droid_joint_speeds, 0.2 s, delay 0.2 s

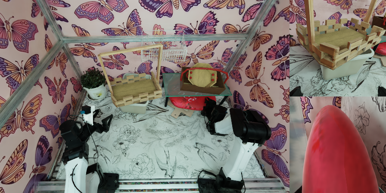R joints -5 120 41 66 -5 88, 494 -332 67, 98 0 -22, -21 1 -98, 62. L joints 26 37 22 -1 49 3, 271 293 218, 89 -41 -18, -39 -91 17, 91. Camera -76 55 800, 63 4 -77, 5 -100 -1

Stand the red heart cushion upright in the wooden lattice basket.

[0.08, -0.31, -0.43, 0.06, 0.37, 0.11, 0.77, 0.00, 0.04, 0.02, -0.10, 0.07, -0.01, 0.00]
